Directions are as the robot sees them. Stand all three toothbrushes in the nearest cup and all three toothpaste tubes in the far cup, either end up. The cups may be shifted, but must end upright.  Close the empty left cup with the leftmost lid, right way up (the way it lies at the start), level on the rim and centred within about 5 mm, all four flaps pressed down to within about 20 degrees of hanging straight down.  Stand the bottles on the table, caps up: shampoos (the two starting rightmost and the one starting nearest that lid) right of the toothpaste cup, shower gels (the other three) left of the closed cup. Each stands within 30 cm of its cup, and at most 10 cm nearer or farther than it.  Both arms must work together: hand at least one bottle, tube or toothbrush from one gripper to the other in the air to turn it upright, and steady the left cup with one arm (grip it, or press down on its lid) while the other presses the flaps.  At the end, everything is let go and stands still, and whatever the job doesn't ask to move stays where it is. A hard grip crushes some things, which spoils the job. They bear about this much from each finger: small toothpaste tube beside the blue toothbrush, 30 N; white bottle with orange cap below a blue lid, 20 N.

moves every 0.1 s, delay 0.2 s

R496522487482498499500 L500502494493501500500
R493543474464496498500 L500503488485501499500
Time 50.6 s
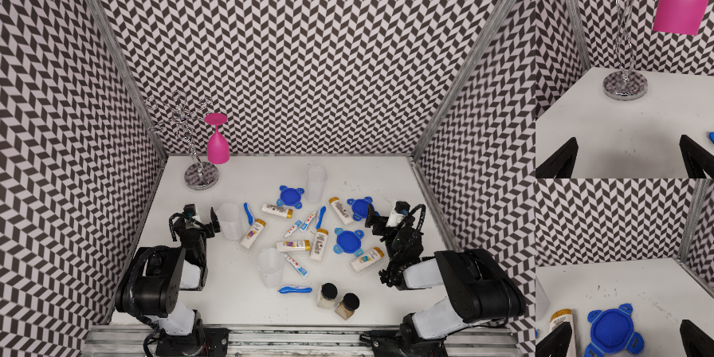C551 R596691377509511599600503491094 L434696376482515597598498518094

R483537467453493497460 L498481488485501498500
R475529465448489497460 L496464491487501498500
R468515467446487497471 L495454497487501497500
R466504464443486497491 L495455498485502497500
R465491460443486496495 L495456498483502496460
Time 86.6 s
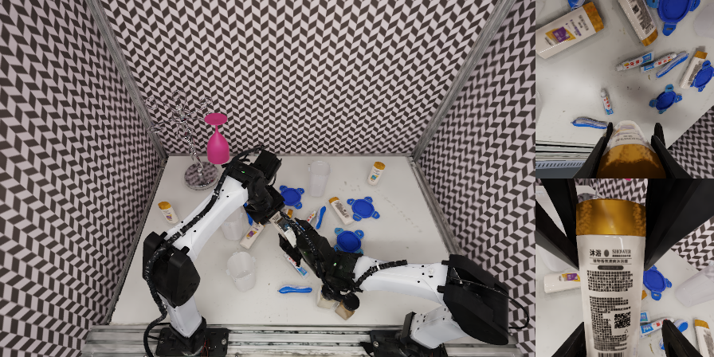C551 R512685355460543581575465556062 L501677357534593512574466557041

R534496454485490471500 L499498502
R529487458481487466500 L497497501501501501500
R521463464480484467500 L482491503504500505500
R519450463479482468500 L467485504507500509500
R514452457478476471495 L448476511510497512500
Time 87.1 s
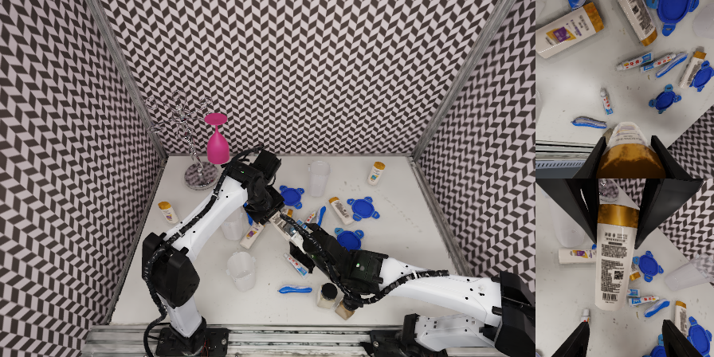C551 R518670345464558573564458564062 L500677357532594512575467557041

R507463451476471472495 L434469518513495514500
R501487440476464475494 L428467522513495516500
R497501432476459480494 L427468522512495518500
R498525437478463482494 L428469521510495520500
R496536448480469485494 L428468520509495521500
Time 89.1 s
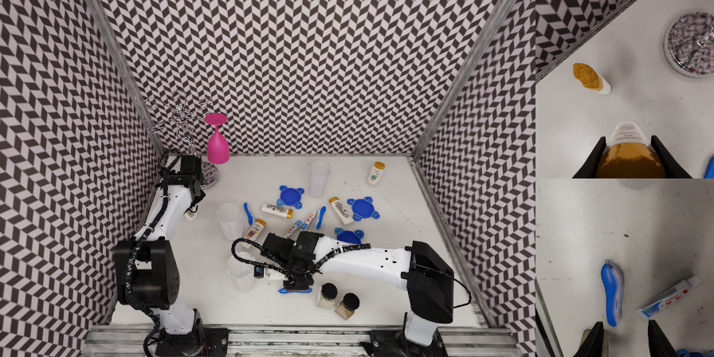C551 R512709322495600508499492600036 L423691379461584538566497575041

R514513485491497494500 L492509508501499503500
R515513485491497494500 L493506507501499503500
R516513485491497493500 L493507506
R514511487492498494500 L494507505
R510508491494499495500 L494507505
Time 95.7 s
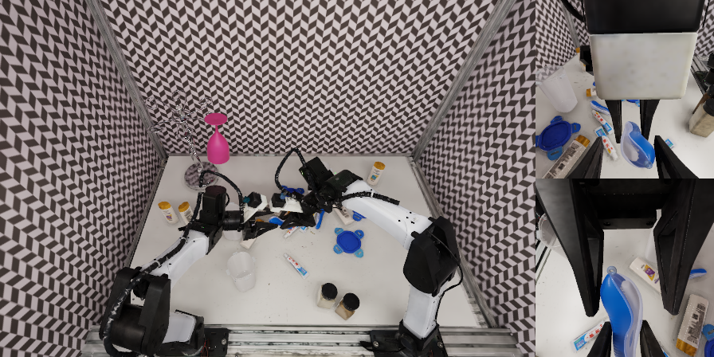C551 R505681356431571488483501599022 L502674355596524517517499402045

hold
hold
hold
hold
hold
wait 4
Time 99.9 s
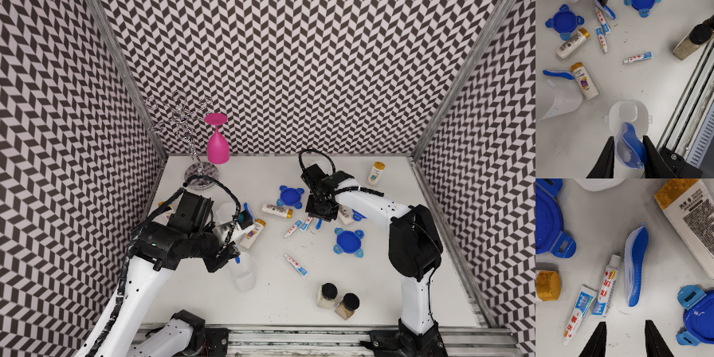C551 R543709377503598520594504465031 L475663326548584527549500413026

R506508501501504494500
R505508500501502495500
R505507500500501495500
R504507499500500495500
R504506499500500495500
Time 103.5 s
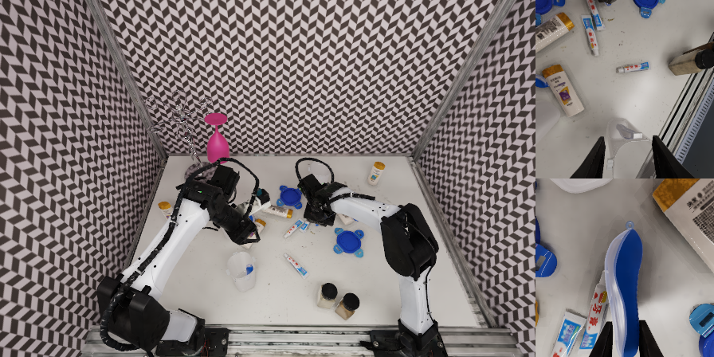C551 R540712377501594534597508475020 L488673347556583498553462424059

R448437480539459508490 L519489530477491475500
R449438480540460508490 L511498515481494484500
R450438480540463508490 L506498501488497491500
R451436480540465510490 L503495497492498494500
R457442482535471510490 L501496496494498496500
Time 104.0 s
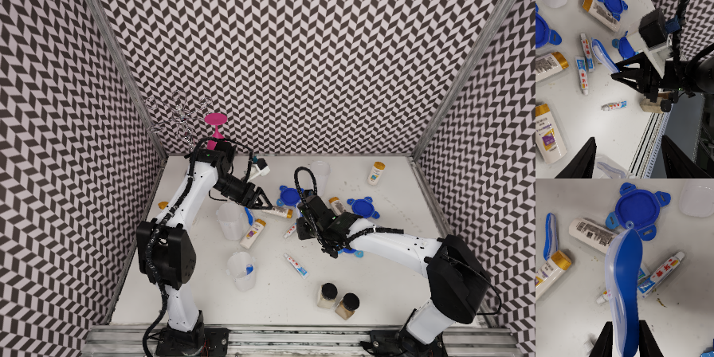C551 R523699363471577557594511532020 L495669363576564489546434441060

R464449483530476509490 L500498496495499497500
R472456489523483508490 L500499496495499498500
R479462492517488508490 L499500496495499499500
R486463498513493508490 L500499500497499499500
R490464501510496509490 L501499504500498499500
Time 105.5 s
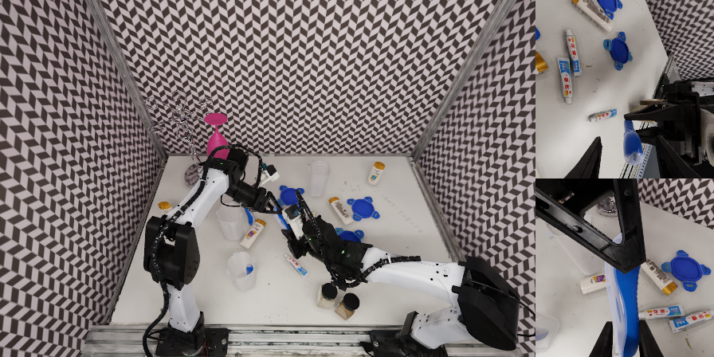C551 R510685354446552566578500563020 L503675362579560486545427448037

L501498495503501501500
L501498495503501501500
L500499496
hold
L499502500
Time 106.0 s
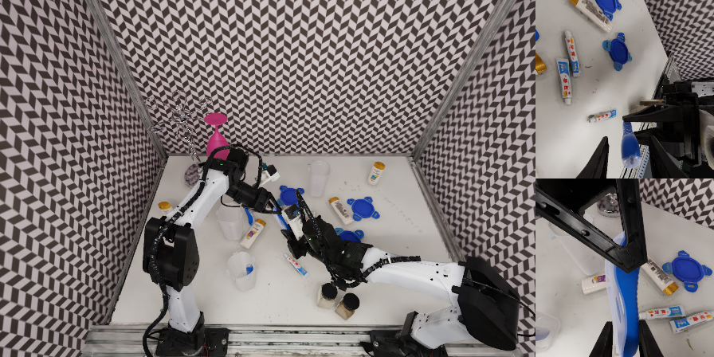C551 R510685354446552566577500563020 L504674360579559486545428447037

L499503501
L499503500
L500502500
hold
hold
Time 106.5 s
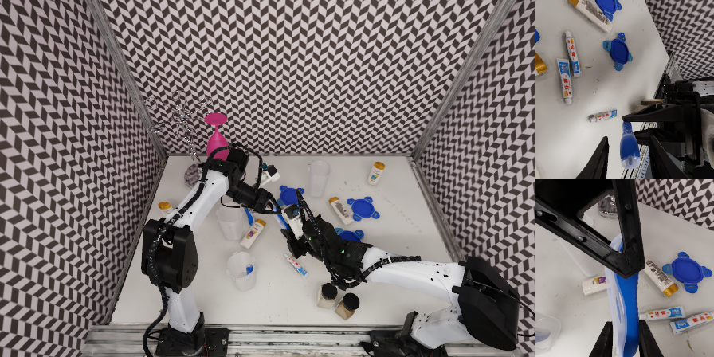C551 R509685354446552566577500563020 L504675360579560487545429446037

hold
hold
L500499500500500500473
L500499500500500500473
L500499500500500500485
L499500501500500500494
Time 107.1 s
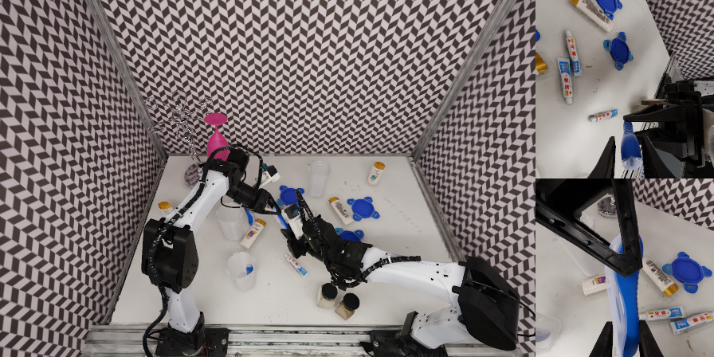C551 R509685354446552566577500564020 L504675360579560486545429446016

L499500501500500500494
L499500501500500500494
L499500501500500500504
hold
R501501500499500500514
R502500499499500500514
R509494493499501500510
R515488488
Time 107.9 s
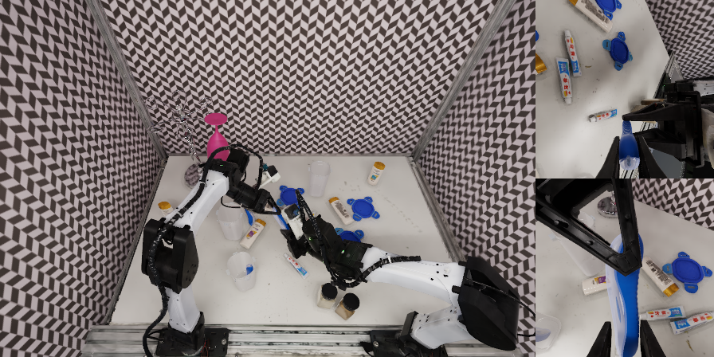C551 R509685354446552566577500564032 L504675360578561486545429446016

R519483482 L496498495500500502500
R520481477 L491497489500501505500
R516493480 L477485481507501512500
R513507485498501497500 L464471474513501518500
R511516492497501496500 L453455471521500522500
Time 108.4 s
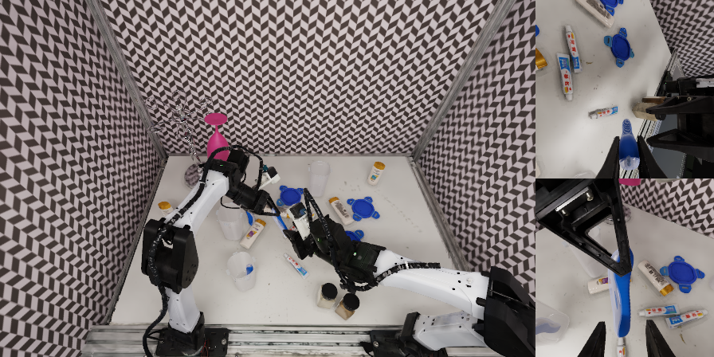C551 R512675349443549566576501565032 L502675358575564485548431446016

R509516494497501496500 L446448472526499523500
R508512495498501498500 L443451474527496523500
R507510496 L443457476526494523500
R507509496 L448466479524489521500
R505505497 L454473481523485519500
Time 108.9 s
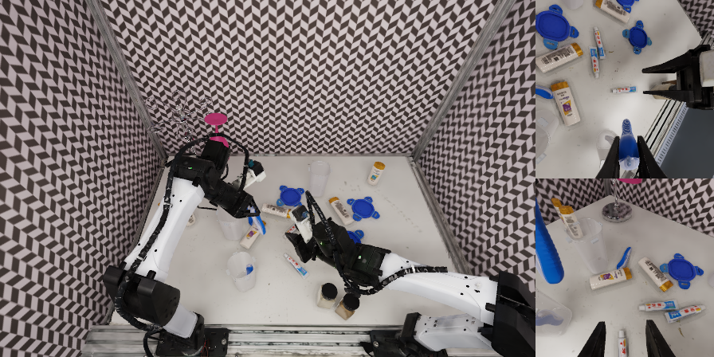C551 R514678348445551566576500565032 L484654348558581512562467429016

R503500498 L469496478515483517500
R502498499 L482518475508481515500
L499542474499486514500
L507550478495489513500
L509541488496492510500
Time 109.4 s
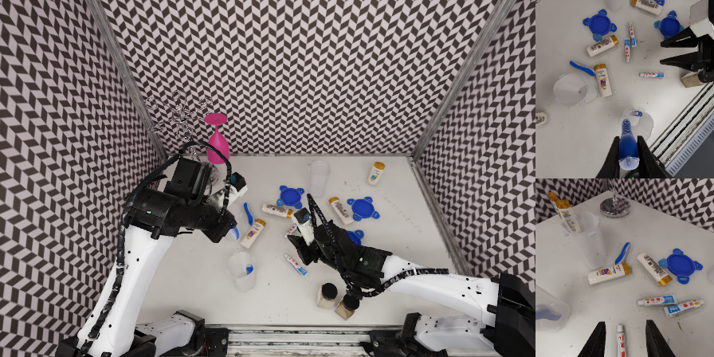C551 R515679347445552566577500564032 L474651333538586534572495431016

L508529494498494507500
L504513503502494503500
L502505506503494500500
L501501507503494499500
L501501507502495499500
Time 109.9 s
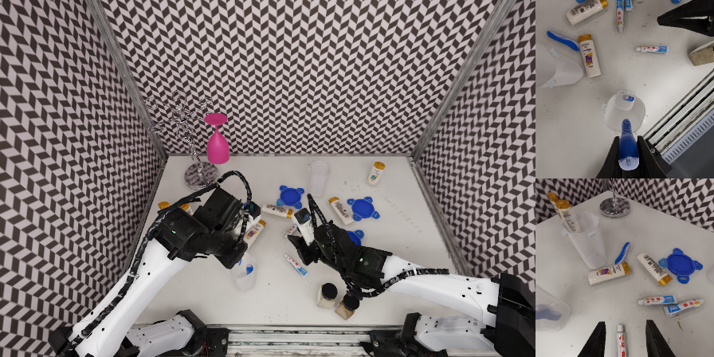C551 R515679347445552566577500564032 L477663326528592528573499432016

L501502506502496499500
L501502506502496499500
L501502505502497500500
L501500503
L501500502
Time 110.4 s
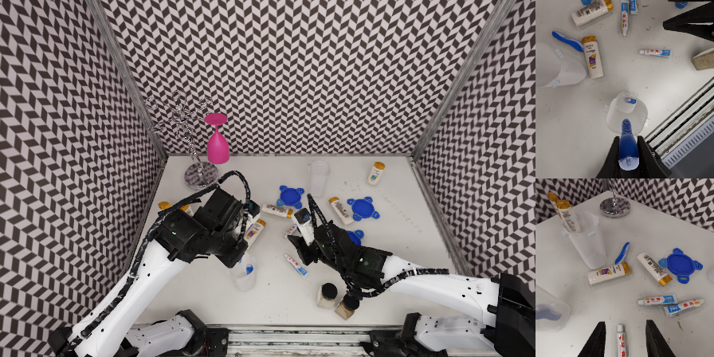C551 R515679347445552566577500564032 L477663327527591530575499434016

hold
hold
hold
hold
R519509493493503492500 L502504504503500498500
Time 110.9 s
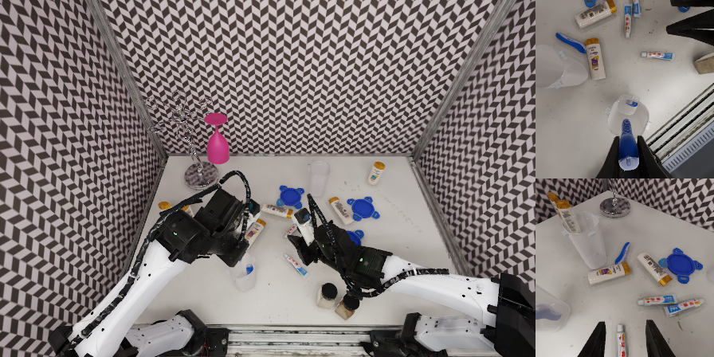C551 R515679347445552566577500564032 L478663328527591532576500435016

R539518486487506485500 L505508509506499497500
R562514482482512481500 L504526508504499500500
R576504483480516480500 L504540506502499504500
R579492490481519483500 L504545505500500506500
R577487494482520485500 L505542505501500505500
R566489495484518487500 L505532507503500502500
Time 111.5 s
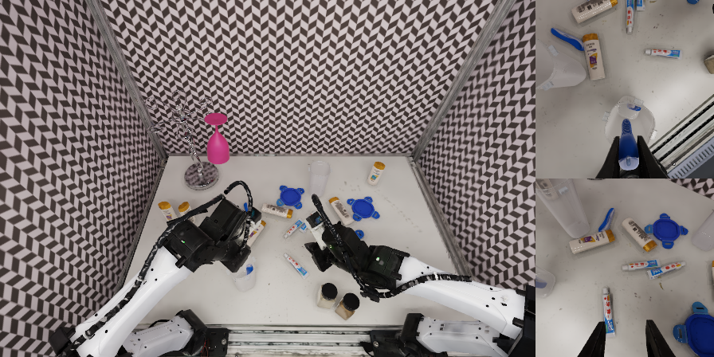C551 R534682342464571560584497554032 L478676328523592531576503435016

R556491496486516489500 L505529507503500500500
R539492497490512493500 L501526505502500500500
R528491500494509497500 L499525502501500501500
R516493500496505499500 L498517501500500501500
R509493500498503500500 L498510501
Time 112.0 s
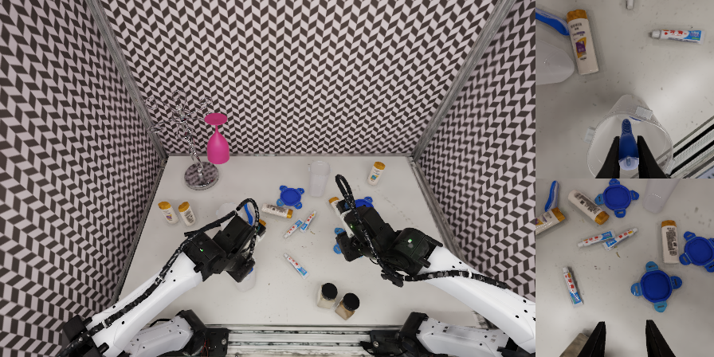C551 R553678343484582555592493537032 L478691328519593530575506434016

R504493499 L497503500500500501514
R502493500 L496503497499500502508
R501492501 L492494492496500504500
R501492501 L488486487495499505500
R501493501 L501468499497499502500
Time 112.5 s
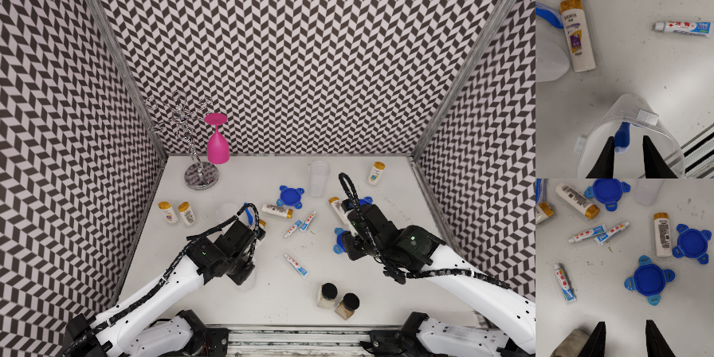C551 R555678343486583554593493536032 L477694327518594530575506434024

R501496500 L516453513500499498500
L536455533500498497500
L546466544498498498500
L552489549497498499510
L554503550497498499510
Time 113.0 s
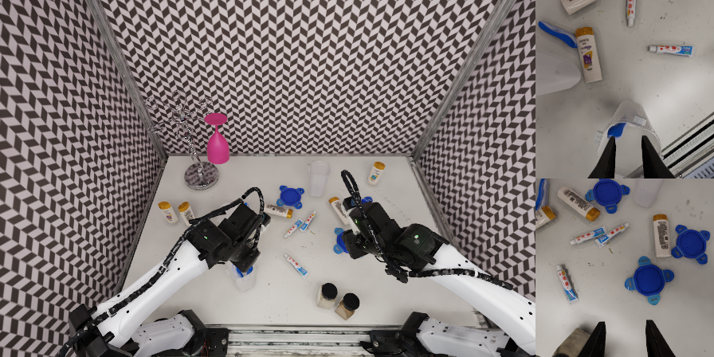C551 R555676343485583554593494535032 L486679336519593531577505436024

L552519546496499499506
L551527546496499499500
L549534544495498499500
L549536544495498500500
L550536543495498500500
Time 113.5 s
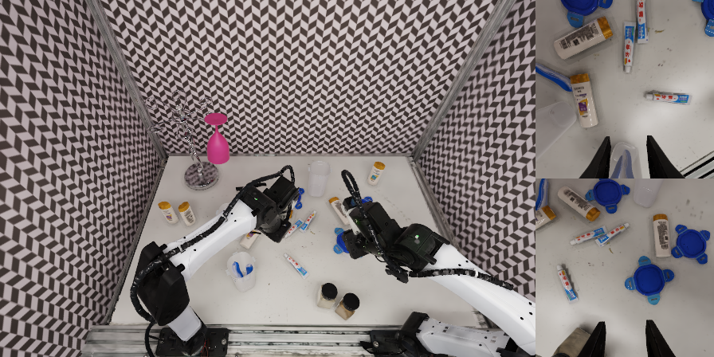C551 R555676343485583554593494535032 L504688354515596525578504438033

L549537542494499500500
L546537539494499500500
L543537536493499501500
L536532530493499501500
L531528524494499501500
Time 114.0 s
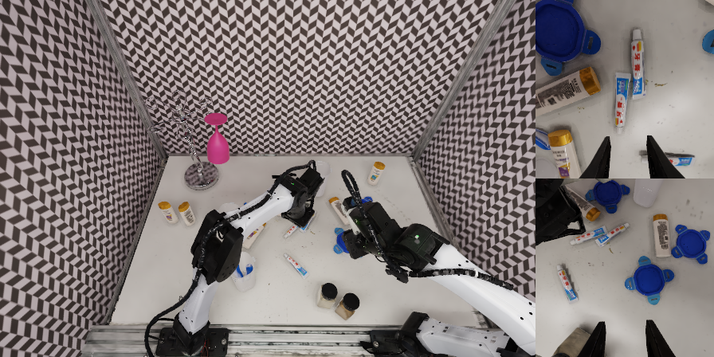C551 R555676343485583554593494535032 L524703373513597522579503439033

L521520515495500501500
L515515509496500500500
L507511501496500501500
L503509496495500501500
L500509494495501501500
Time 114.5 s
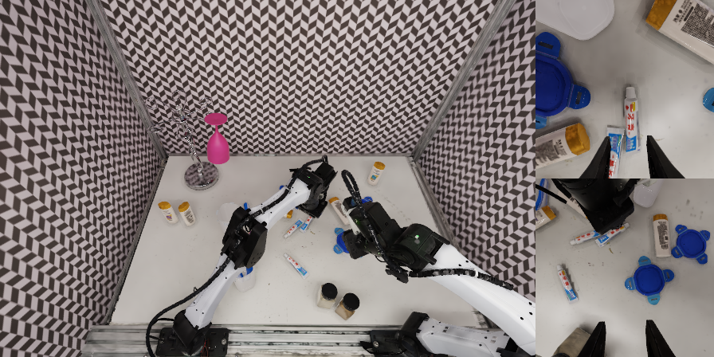C551 R555676343485583554593494535032 L534709384515596522580502440033

L500510494495501501500
L500511494495501502500
L500511494496501502500
L499509495496501501500
L499506496
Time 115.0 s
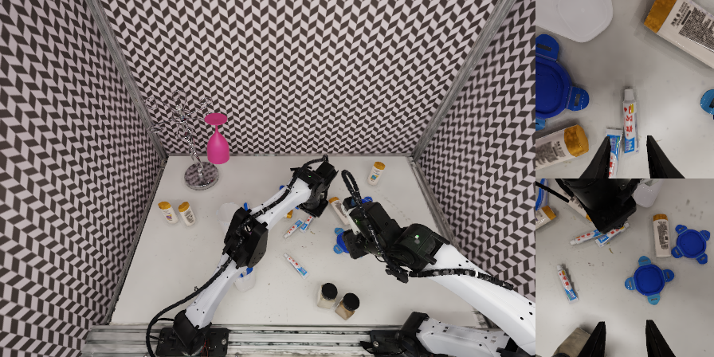C551 R555676343485583554593494535032 L535710383514597521580501440033

L499504497
L499503499
L499503500
L499503500
L499502500
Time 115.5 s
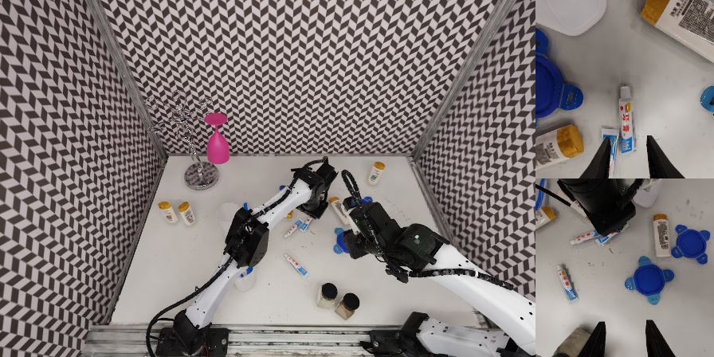C551 R555676343485583554593494535032 L535711382515597518580499440033

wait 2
L504505506503500499500
L508509511505500497500
L507518510504500497500
L504525508503501498500
L503524506
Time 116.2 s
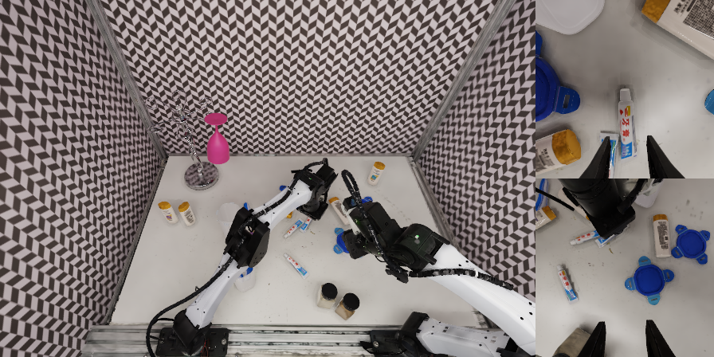C551 R555676343485583554593494535032 L535715383515597518580499440033

L503519507503500498500
L504513507503500498500
L502512505502500499500
L502511504
L501511503
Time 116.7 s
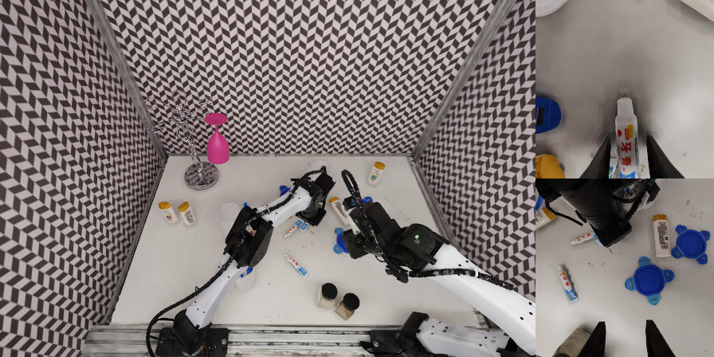C551 R555676343485583554593494535032 L535723382514597518580499440033

L501511503501500500495
L501511503501500500495
L501511503501500500490
L500511502500500500490
L499511502500500501490
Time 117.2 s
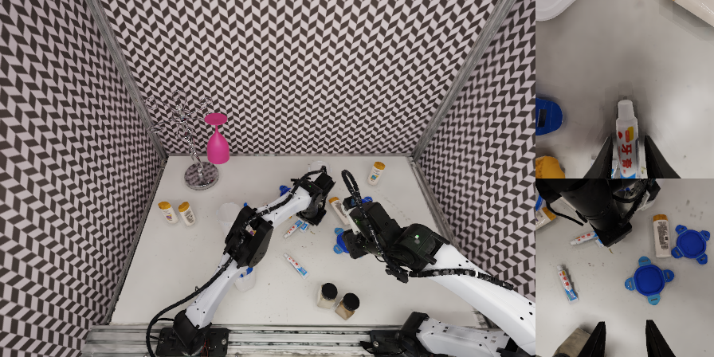C551 R555676343485583554593494535032 L535723383515597519580500440026

L499511500499500501491
L498512499499500501494
L498511500499500501495
L498512500
L498512499
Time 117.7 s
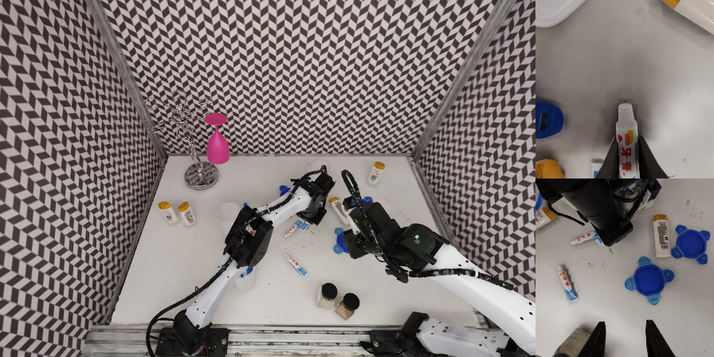C551 R555676343485583554593494535032 L535723383515597520580500440017

L498511499499500501506
L498511499
L496511497498500502500
L494510495497500503500
L491500491495500504500
L488490488494500505500
R500499502501501501500 L494463490495494497500
R499498503 L502437495497488489500
R494489515510507506500 L508413500498477477500
R488480526518513510500 L509391503498469469500
R477473533528520518519 L507381506496463461500
R467472534534523524519 L506381510495460457500
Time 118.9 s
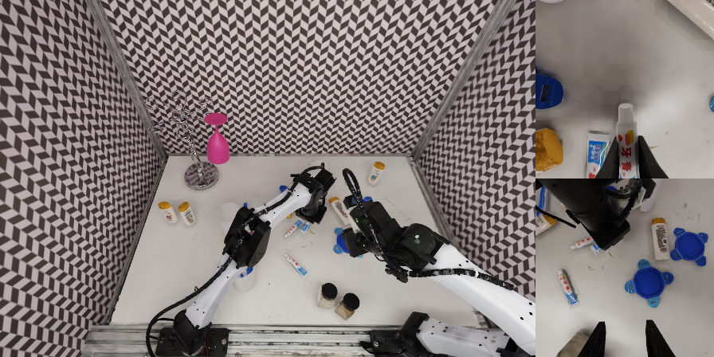C551 R554673346485578560595496530032 L535711379521597513587488452017

R463478531534525529510 L506403509490461456500
R463479530534527533500 L507426506485463456500
R467487528529525532500 L506455501478466458500
R471497523524523529500 L505469500474467459500
R479504517517518522500 L504471500473469460500
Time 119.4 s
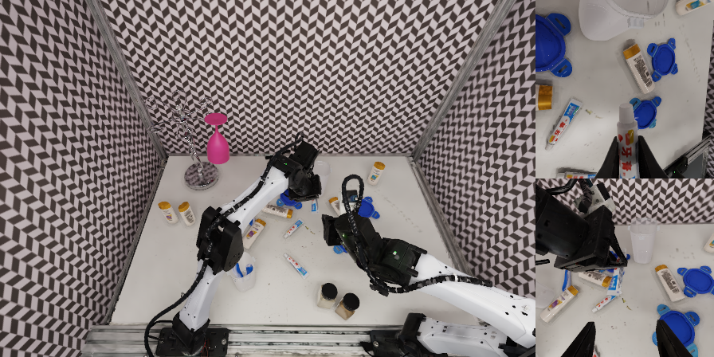C551 R541667356485545588598517508051 L534685380553583518584446502017

R484507512512514516500 L503466502473471459500
R491507507507509510500 L503463502475474462500
R495510503504505505500 L501464501475478464500
R497511499502503501500 L501466500479483470500
R498513497 L499470499481486474500
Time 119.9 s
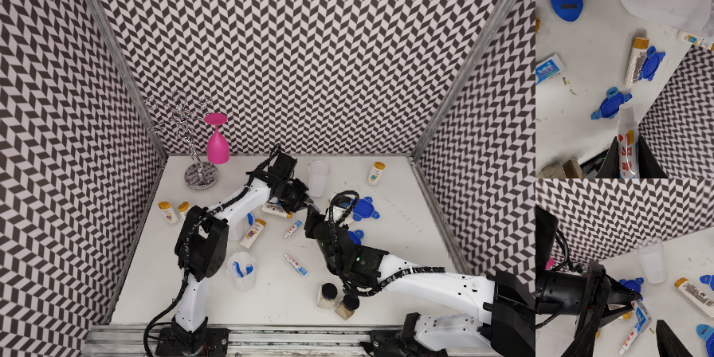C551 R535667361493528596593536496051 L531690377573567512551435556017

R498514497 L499471500488490481500
R498515497498500497500 L499472500493494485500
R496514497498499497500 L501469502499497489500
R495513498499498498500 L501468502503498491500
R493513506499497498500 L501468502505499492500
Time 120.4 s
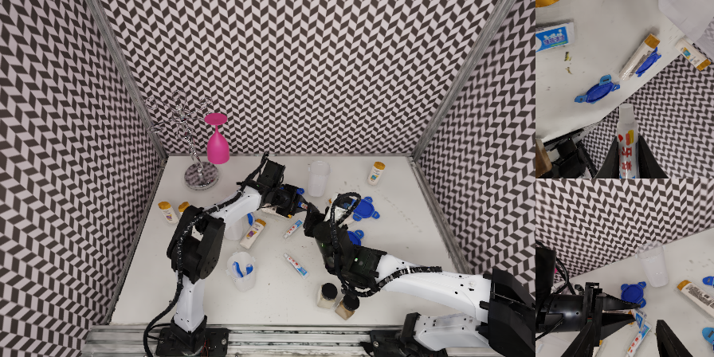C551 R534667361494526596592538496051 L530692376581558509531444577017

R492511514500497499500 L501469502505500493500
R494515522499497498500 L501469502505500493500
R497517527499499497500 L500470502506500494500
R498513522499499497500 L500473503506500495500
R496509516499498497500 L500481502504500496500
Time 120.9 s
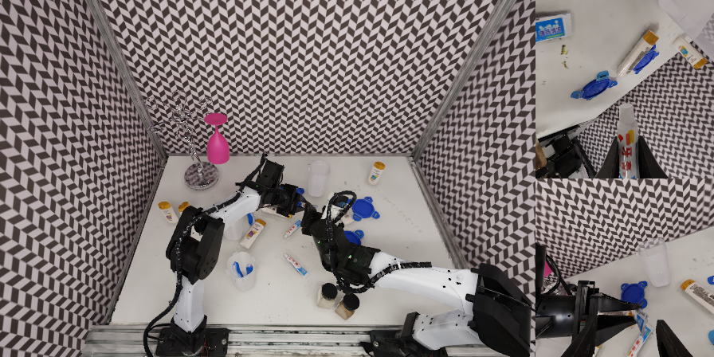C551 R534671367494527596593538495051 L530689376583555510529443577017

R494501509500497499495 L501493501
R494498506500497499495 L501501501
R494498504500498499490 L500503501
R495500503500498499490 L500504501
R496501503500498499490 L500504501
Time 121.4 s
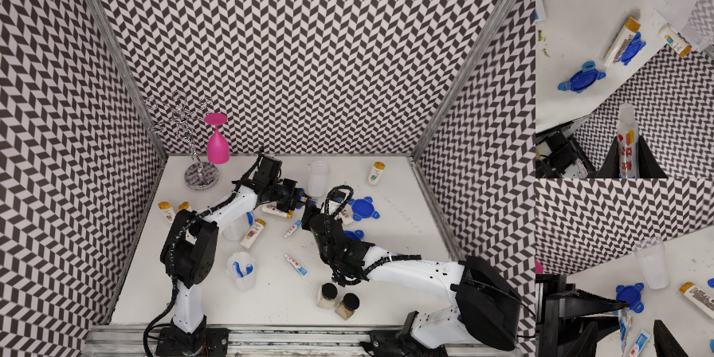C551 R534673370495528596593536494043 L530683376585551512526439574017

R496502503500498498490 L500504501
R497502502500499498492 L500504501
R498501502 L500503501
L500503501
R499498500 L500503501
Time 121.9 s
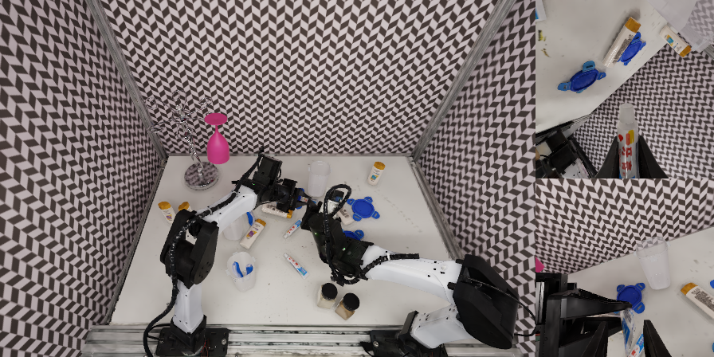C551 R533674370494528596594535495028 L530683376585551512526439574017

L501503501
L501503500
L501503501
L500502500
L500501500
